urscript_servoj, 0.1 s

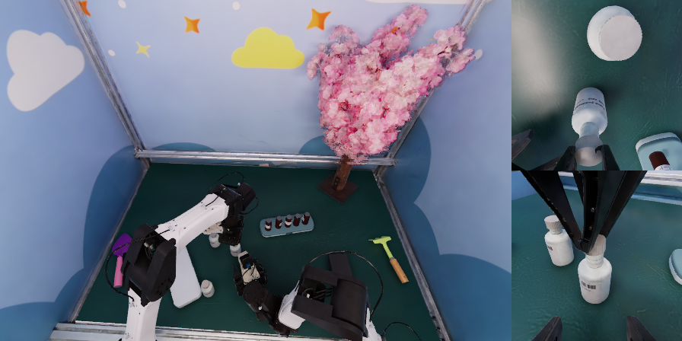R joints 69 117 36 61 40 13, 264 42 54, 87 40 -28, 41 -91 0, 51. L joints -35 120 101 -71 0 -115, 327 74 93, 0 0 -100, 99 -17 0, 22. Camera -56 -1 860, 68 0 -73, -1 -100 0
servoj([1.2070, 2.0434, 0.6271, 1.0615, 0.7035, 0.2299]) # right
rq_move(112) # right
servoj([-0.6056, 2.0879, 1.7663, -1.2424, 0.0033, -2.0115]) # left
rq_move(194) # left

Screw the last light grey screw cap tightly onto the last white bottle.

rq_move(110) # right
servoj([-0.6064, 2.1032, 1.7587, -1.2312, 0.0014, -2.0124]) # left
rq_move(255) # left
